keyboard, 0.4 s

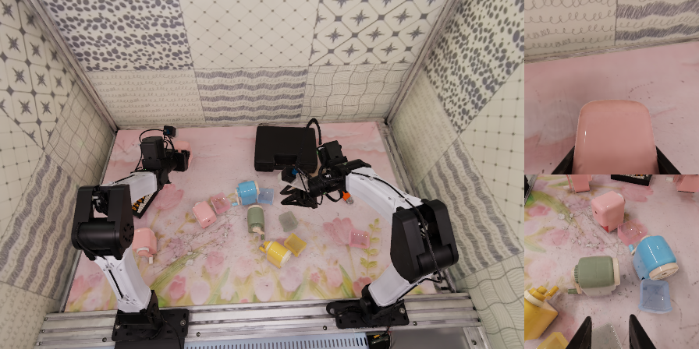R 72 754 410, -80 60 -2, -1 2 100, 30. L -289 807 618, 13 57 81, 99 -2 -14, 54. Camera 906, 0 84 55, 100 0 0

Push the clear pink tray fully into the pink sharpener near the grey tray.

L> a12 f50 w3 k1 q4 x18
